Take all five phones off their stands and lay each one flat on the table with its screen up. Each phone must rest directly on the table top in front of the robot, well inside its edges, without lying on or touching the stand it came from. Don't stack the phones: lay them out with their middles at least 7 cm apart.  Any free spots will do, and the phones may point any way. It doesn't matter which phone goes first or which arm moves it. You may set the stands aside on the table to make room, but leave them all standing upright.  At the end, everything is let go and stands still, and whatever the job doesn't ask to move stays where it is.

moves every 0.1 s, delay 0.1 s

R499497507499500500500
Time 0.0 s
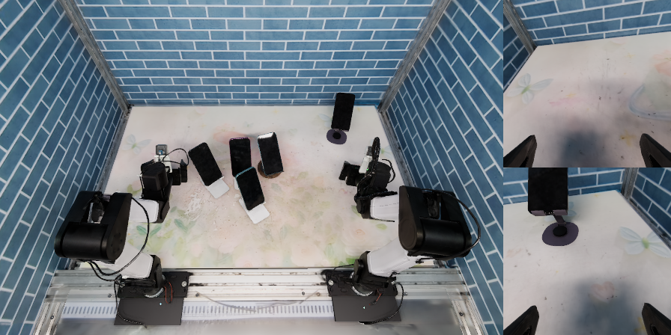C557 R599699384516544588598500482094 L429694382485536592599514510094

R497493515498500500500
R496487528496501501500
R495482538496501501500
R495486535495501501500
R495492533493502501500
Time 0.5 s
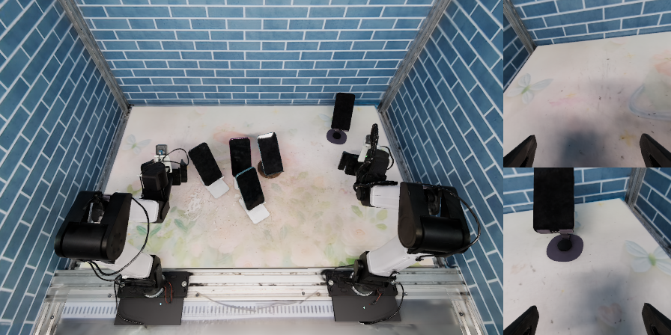C557 R598692395516545588598500482094 L429694382485536592599514510094

R495495532491502501500
R495494531491502501500
R495491533492502502500
R495492533492502502500
R494494531492502501500
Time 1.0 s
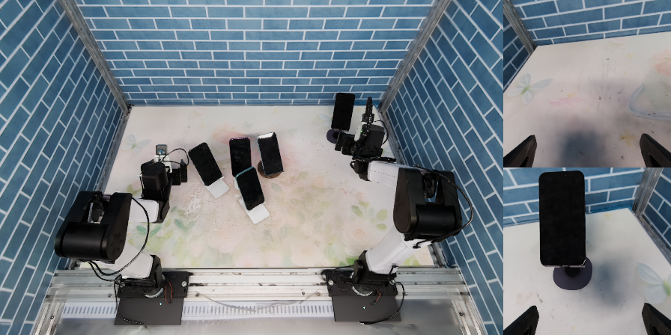C557 R596687410515551585598500482094 L429694382485536592599514510094

R494494532492502501500
R494494531492502501500
R494493530492502501500
R496497518493502501500
R496499513494502501500
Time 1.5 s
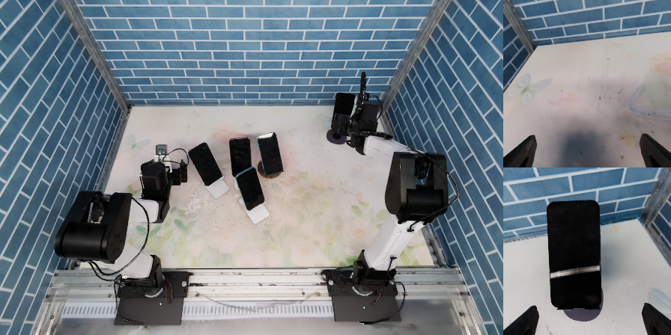C557 R593682423515556582598500482094 L429694382485536592599514510094

R497501512495502500500
R496499515496501500500
R496497514497501500500
R496496511
R497496510
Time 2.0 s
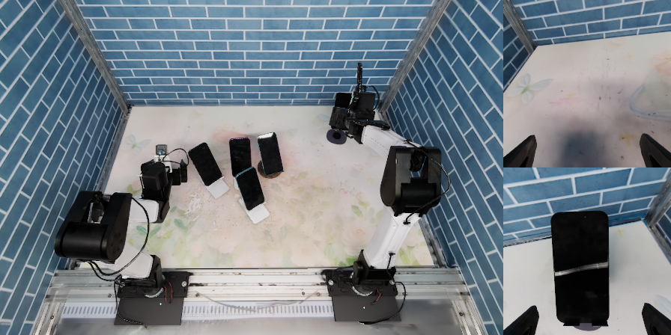C557 R592681428515559579598500481094 L429694382485536592599514510094

R497497510
R497497510
R497497510
R497497509
R498497506
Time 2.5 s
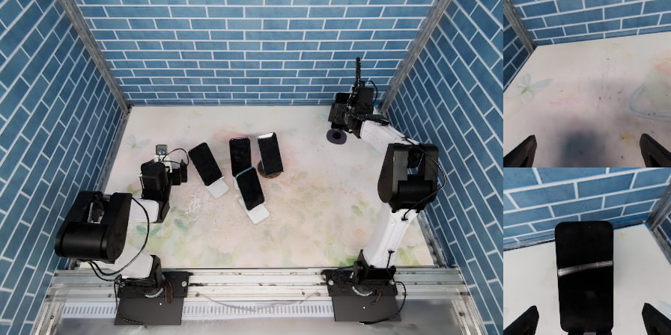C557 R592680431515560578598499481093 L429694382485536592599514510094

R498498504
R499499503
R499498504
R499498504
R499497504
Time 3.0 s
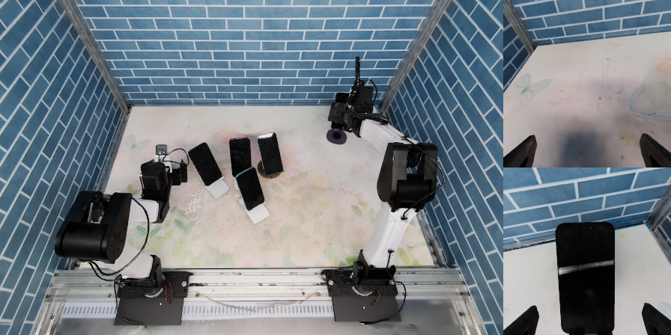C557 R591680431516560578598499481093 L429694382485536592599514510094

R499498503
R499499502
hold
hold
hold
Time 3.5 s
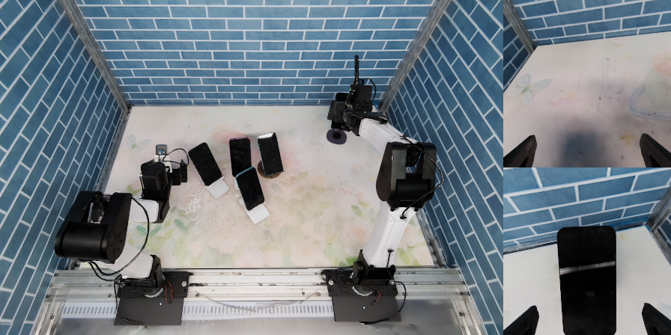C557 R591680432516560578598499480093 L429694382485536592599514510094

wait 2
R500499505
R501498510501499500500
R503503518502499500500
R504508520
R504510520502499499500
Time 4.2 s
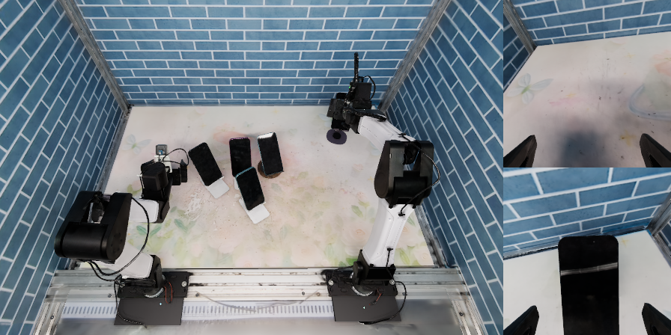C557 R591680437516559579598500480093 L429694382485536592599514510094

R503506513
R503502511
R504498512503498499500
R504498514503498499500
R503501512502498499500
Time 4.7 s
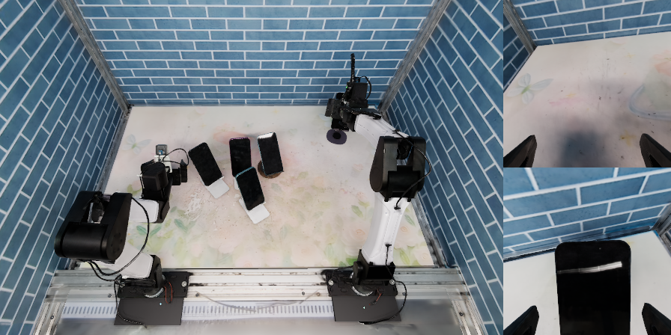C557 R591684441516559579598499480093 L429694382485536592599514510094

R504503510
R504503509
R504503510
R505501508
R505500505
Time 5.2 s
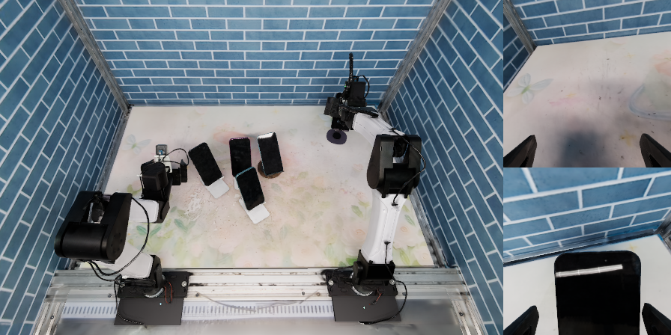C557 R591686444516559579598499480093 L429694382485536592599514510094

R505499502
R504498502
R504498502
R504498502
R504498502
R502498502
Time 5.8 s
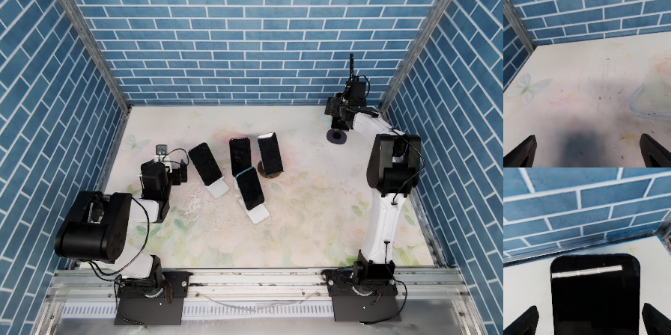C557 R592686445517559579598499481093 L429694382485536592599514510094

R500499502
R498499501
hold
hold
hold
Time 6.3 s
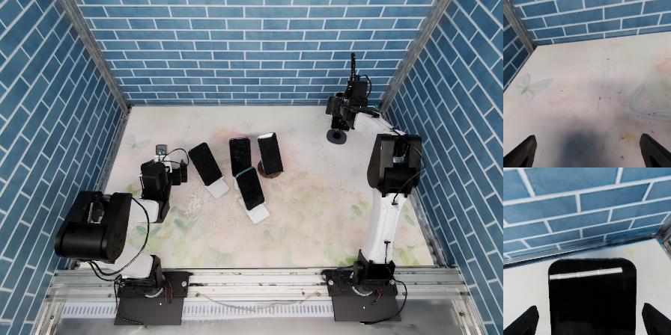C557 R593685445516558580598499481093 L429694382485536592599514510094

R499501500500500501460
R499501500500500501460
R499501500500500500472
R500501499500500500476
R500501499500501500476
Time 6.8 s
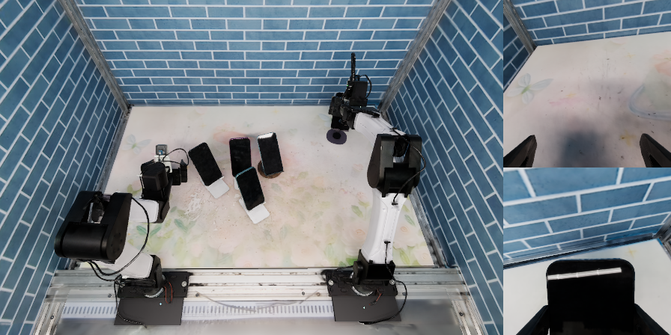C557 R593685445516558580598499481072 L429694382485536592599514510094

R500501499500501500476
R501496504
R503491508
R503479514
R503468516
R502470511
R502478503
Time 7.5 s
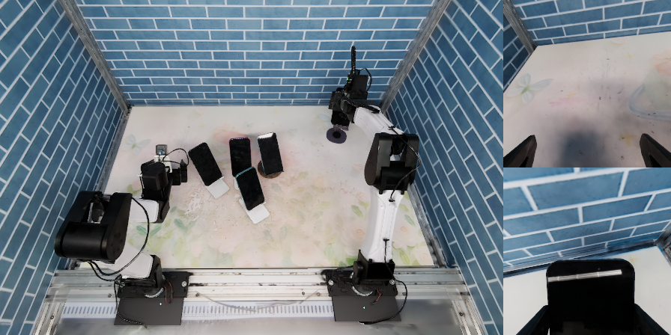C557 R593679451516557580598499481072 L429694382485536592599514510094

R502491497
R502496496
R502493499
R502491500
R502490500
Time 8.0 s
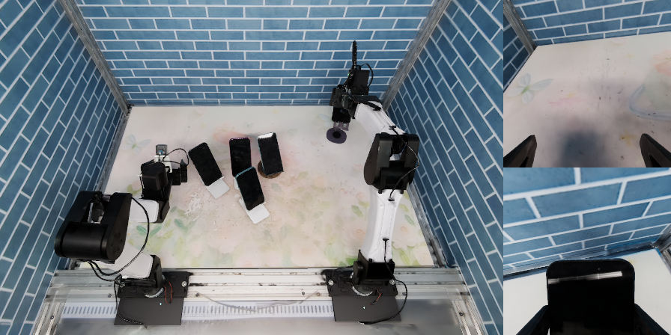C557 R593680450516560579598499481072 L429694382485536592599514510094

R502489501
R502490501
R502490501
R501492501
R500492501
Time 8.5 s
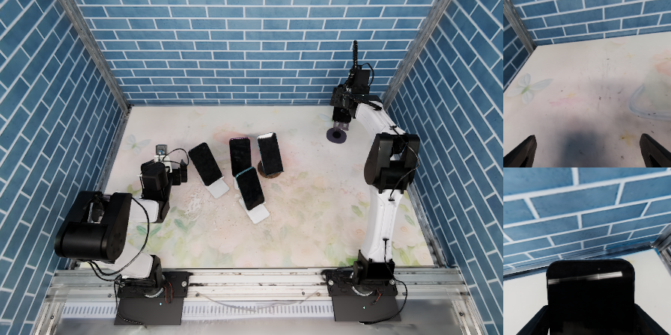C557 R593679450516559579598499481072 L429694382485536592599514510094

R499493501
R499495500
R499496500
R499496500
R499496500
R499496500
R499496500
R499496500
R499496500
R500496500
R500496500
R500496500
R496492492497497500490
R492486485493495501490
R482487475489493500490
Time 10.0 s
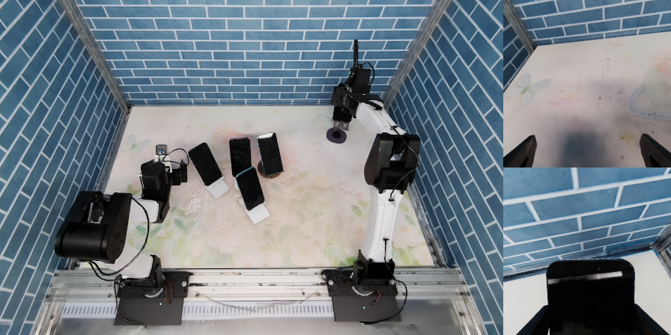C557 R593678450516560579598499482072 L429694382485536592599514510094

R474491468487492500490
R469501462484491500490
R471511470485492500490
R469525469483492500490
R470535467481493500490
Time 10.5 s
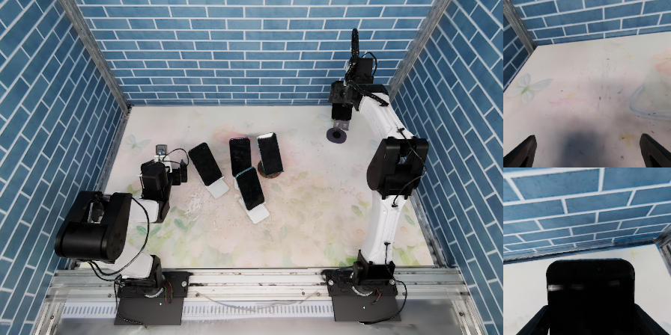C557 R584668440508567574600498491072 L429694382485536592599514510094

R467537462479492500490
R473530467482493500490
R473529467483493500490
R474532465483493499490
R471537461481493499490
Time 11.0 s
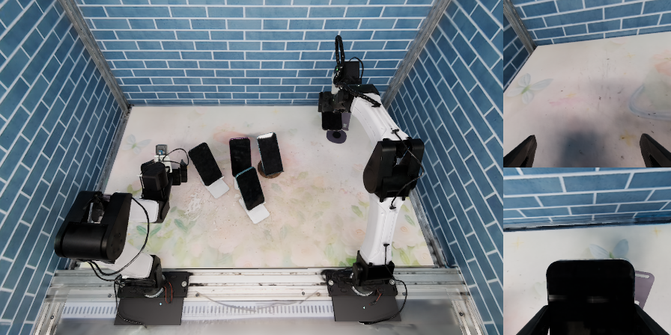C557 R574674432503576564600498499072 L429694382485536592599514510094

R477535467483494499490
R479539468482493499490
R482544467482493499490
R481550464480492499490
R484545468482494499490
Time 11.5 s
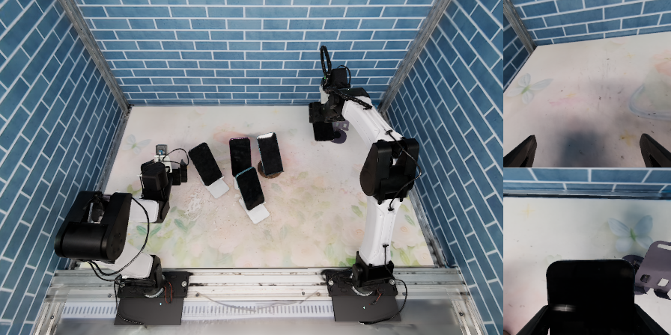C557 R565683422498585552600498507072 L429694382485536592599514510094

R485547471484494499490
R489554474485494499490
R492563473484494499490
R493554478486495499490
R494551484490496499490
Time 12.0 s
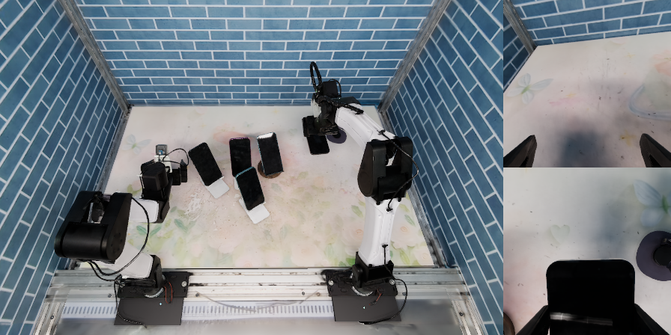C557 R561694415495591542599499513072 L429694382485536592599514510094

R495551488491497499490
R496555486491498499490
R497552487491498499490
R497551487491498499490
R497548487491498498490
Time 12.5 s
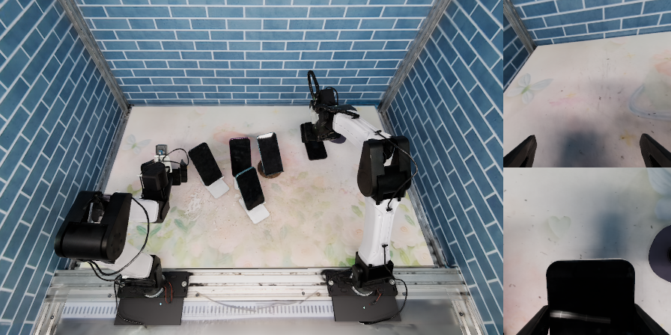C557 R561700415494590543599500514072 L429694382485536592599514510094

R498547486490498498490
R498546485490498498490
R499547485490499498490
R499548483489499498490
R499545483489499498490
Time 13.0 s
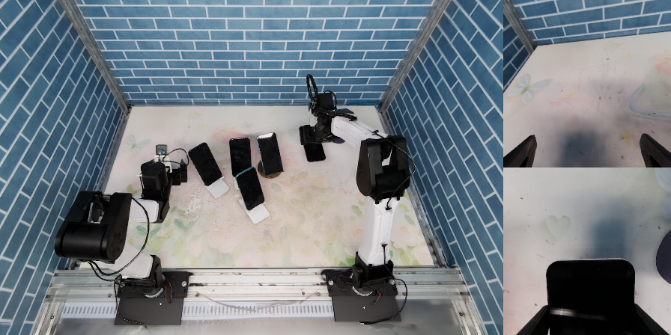C557 R560703416494590544599500514072 L429694382485536592599514510094

R499542483489499498490
R499539483489499498490
R499538483489499498490
R499539483489499498490
R499535483490499498490
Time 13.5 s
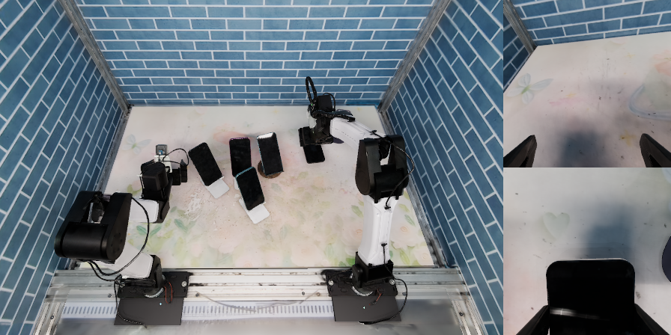C557 R560707415494590542599500515072 L429694382485536592599514510094

R500523487493499499490
R501507494497500500490
R501501497
R501501497
R501501497
R501501497
R501501497
R501501497
R501501497
R500501497
R500501497
R500501497
R500499497498499500522
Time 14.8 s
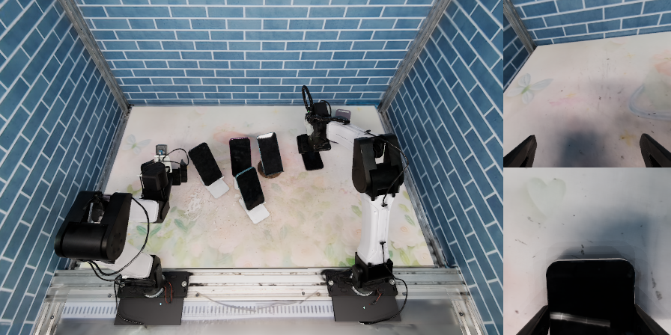C557 R560714412495593537599499515072 L429694382485536592599514510094

R500498497498499500522
R500496498499499500518
R501493503
R500485505
R500477505
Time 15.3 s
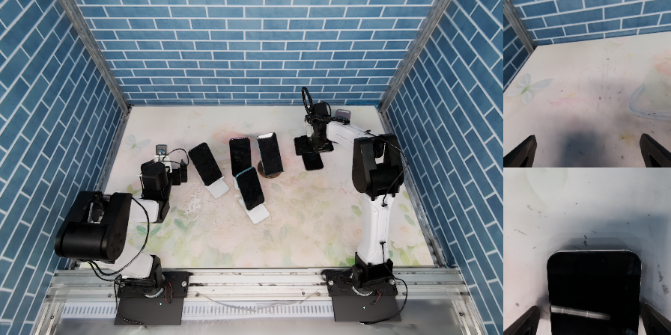C557 R559714410494594533599500516092 L429694382485536592599514510094

R499469500504499500500
R498461499507498501500
R493448485514495503500
R488440471519493504500
R484443468520491505500
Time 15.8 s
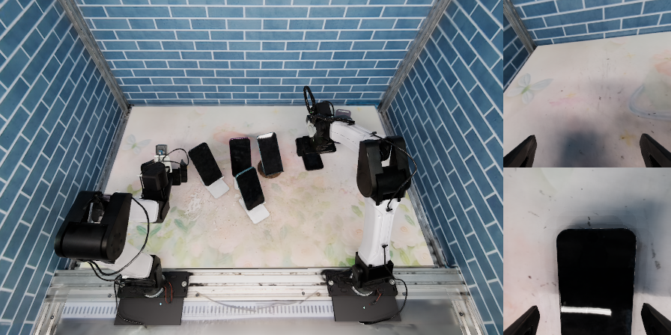C557 R560708403492594532598502518092 L429694382486536592599514510094

R478447479522491506500
R478455487522492506500
R485469495517494504500
R484470493517494504500
R482467491518494504500
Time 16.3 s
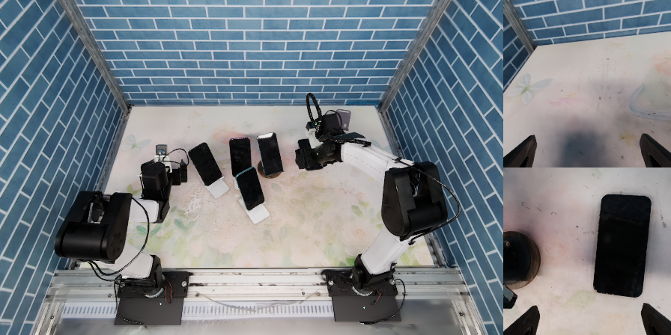C557 R554696387482588545596505528092 L429694382486536592599514510094

R479465481519493505500
R482465491518495505500
R481465493518496505500
R479468490518496506500
R476469481518495506500
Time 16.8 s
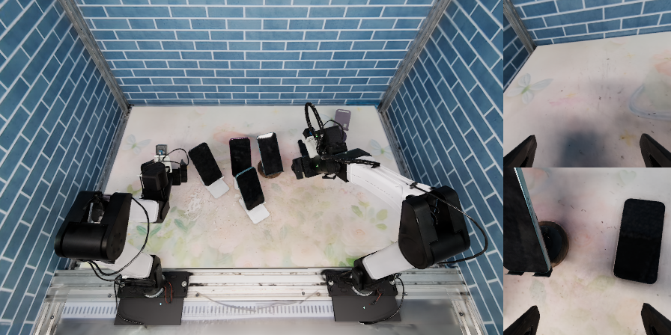C557 R548691376474581552593506537092 L429694382486536592599514510094

R483469490517498505500
R482468493517499506500
R479470491518499506500
R475471482518498506500
R481471491516499506500
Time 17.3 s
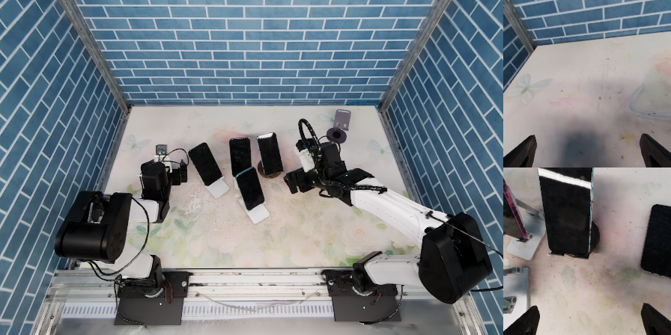C557 R538687362464573557587505548092 L429694382486536592599514510094

R480470494517501507500
R477472493517501508500
R471474484518499508500
R478472493516501508500
R477471497517502509500
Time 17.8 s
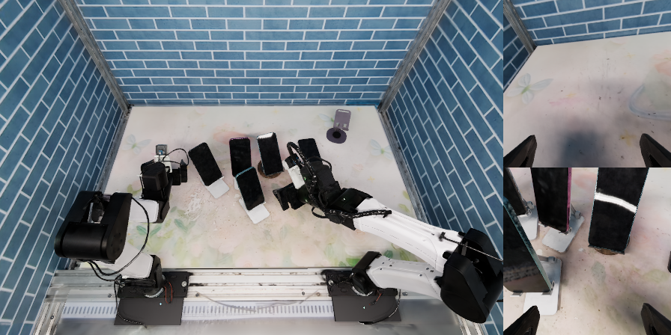C557 R528684351455565561582503557092 L429694382486536592599514510094

R473472496518502510500
R469474490518501510500
R474473495516502510500
R478470503515505511500
R480472506513506511500
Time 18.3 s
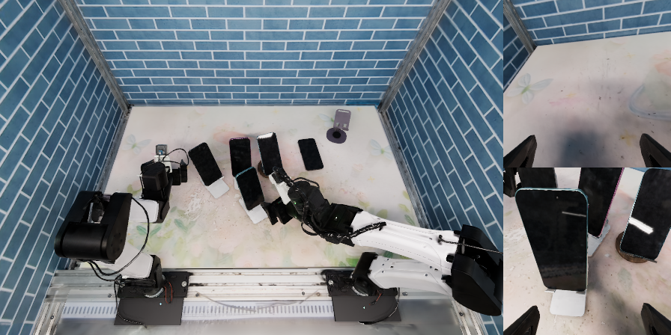C557 R519683344449558564578500562092 L429694382486536592599514510094

R480477504511505509500
R482481504509505508500
R485481505508505508500
R487480506508505508500
R488479506508505508500
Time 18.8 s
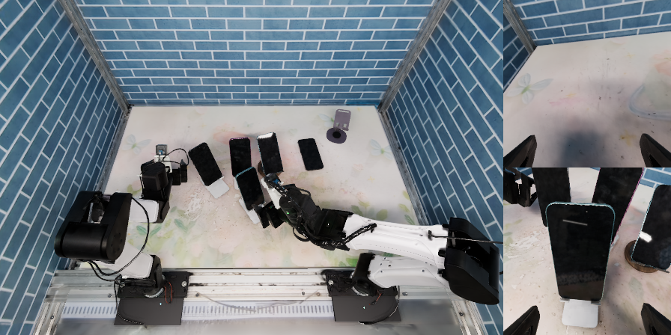C557 R513682342447553567577498563092 L429694382486536592599514510094

R488479506508505508500
R487479506507505508500
R487479506507504509500
R490478508506505509500
R492476509506505509500
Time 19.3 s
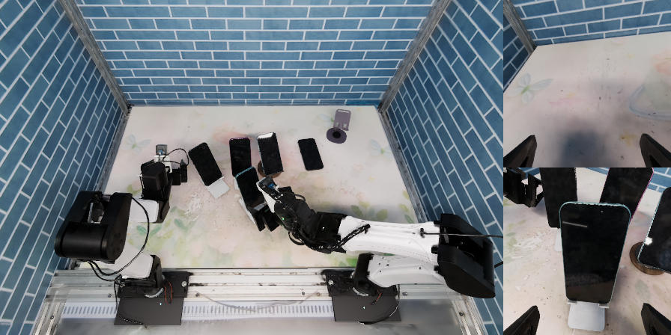C557 R510683340447551567577497564092 L429694382486536592599514510094

R493477509506505508500
R493477509506504508500
R493477509506504508500
R494478509506504508500
R494480508505504507500
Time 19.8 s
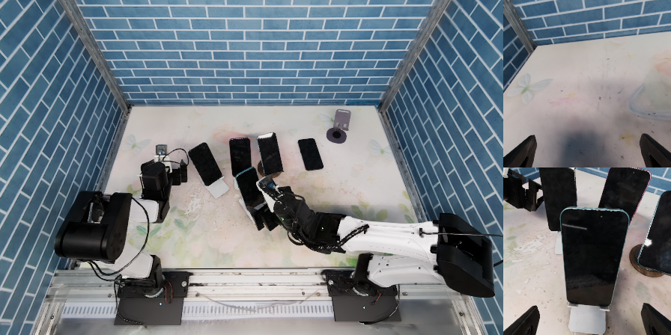C557 R510682341447549569578497562092 L429694382486536592599514510094

R495483506504503506500
R496488503502501504500
R498495501
hold
hold
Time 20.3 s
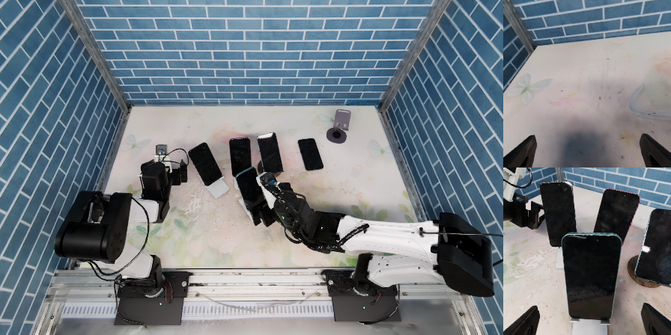C557 R508677343446543572580499560092 L429694382486536592599514510094

hold
R497500504499502499500
R493499508499504499500
R489504516499506498500
R489510520498506498500
R491513521498506497500
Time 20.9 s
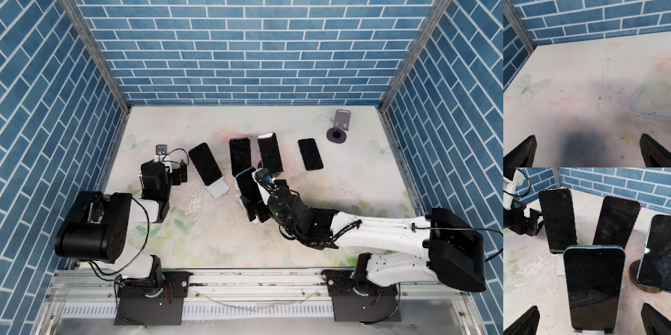C557 R505676345448543574582500558092 L429694382486536592599514510094

R495508515499504499500
R496504514
R497503512
R496505513
R496505511
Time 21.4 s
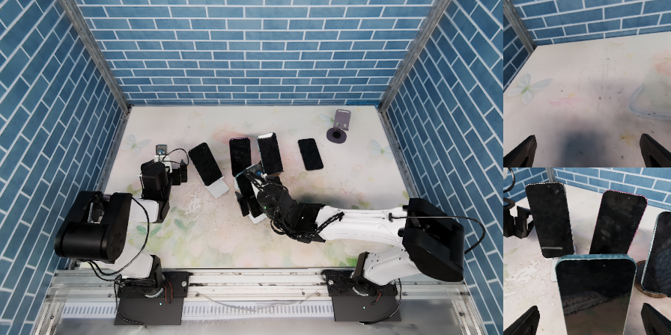C557 R501680351452545575584499554092 L429694382486536592599514510094

R496505510
R495505509
R495505509
R495505507
R497504505
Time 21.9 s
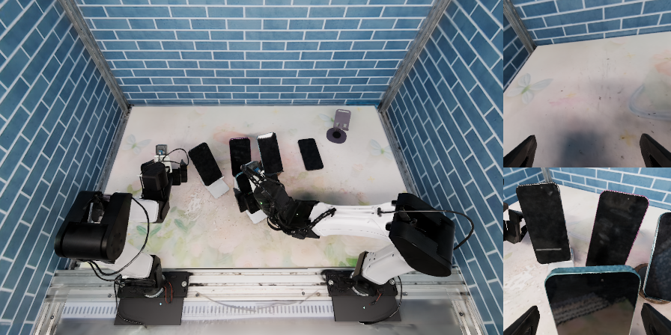C557 R500681354453545576585500553092 L429694382486536592599514510094

R498503503
R499503502
R499503502
R500504501
R500504502
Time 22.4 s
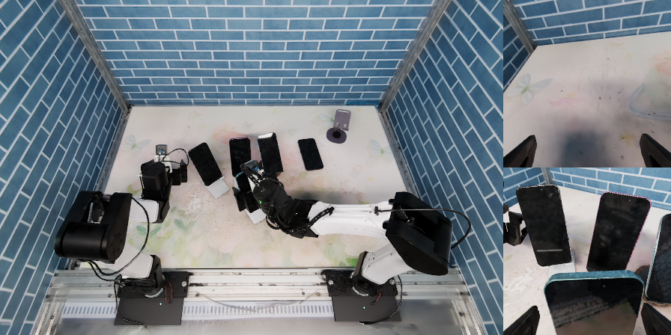C557 R499681354452544576585500553092 L429694382486536592599514510094

R500503501
R500503500
hold
hold
R500501500500500500460
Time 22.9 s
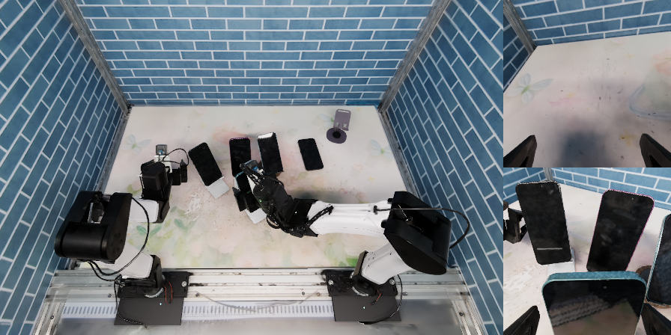C557 R499682355452545575584499555092 L429694382486536592599514510094

R501500500500500500460
R501501500500500500473
R500501500500500500476
R500501499500500500476
R500500499500500500476
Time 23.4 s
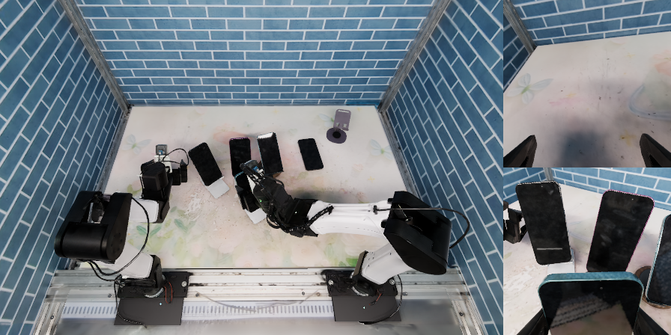C557 R499682355452545575584499554071 L429694382486536592599514510094

R500494501
R499488502
R499474502
R500461501
R500462501
R502468500502501503490
R503480500
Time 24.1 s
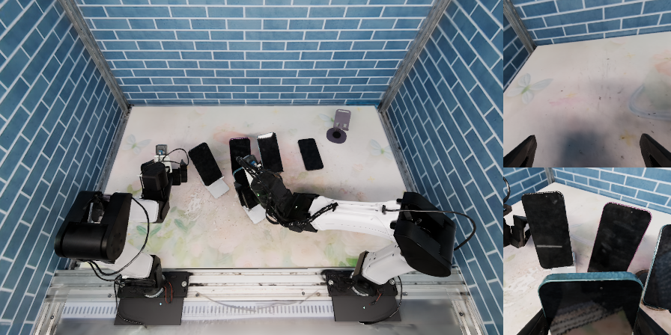C557 R498675355452546574584499555071 L429694382486536592599514510094

R503488500
R502486501
R500484501502501503490
R500483501503501503490
R500484502503501503490
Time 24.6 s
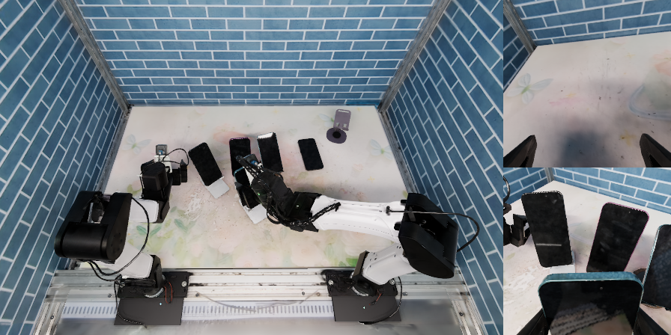C557 R499675355452547574584498555071 L429694382486536592599514510094

R500490502502501502490
R500496501
hold
hold
hold
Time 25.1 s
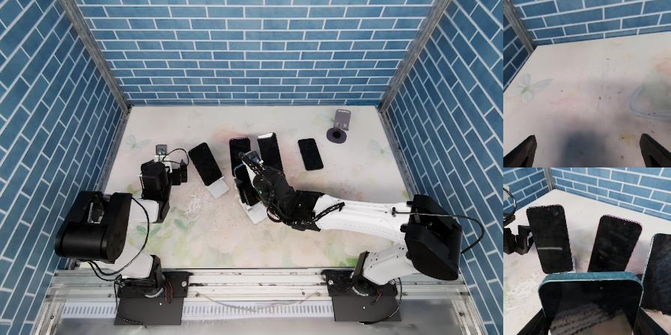C557 R499672355452545575584499554071 L429694382486536592599514510094

hold
hold
R506501500495501498490
R513501500491503497490
R526506499484504494490
R539512497478506492490
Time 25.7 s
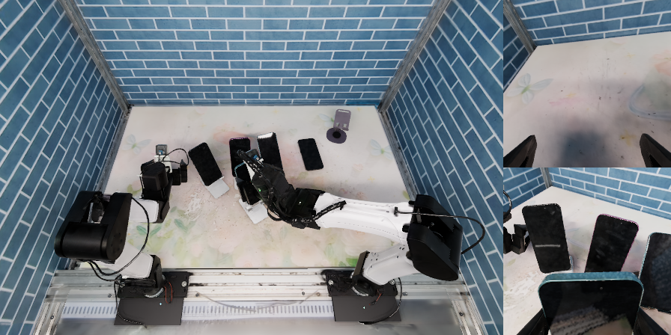C557 R501671356455550575585499552071 L429694382486536592599514510094

R533515495481504493490
R534524491478504492490
R535531489475503491490
R528528489479502493490
R532527490478504493490
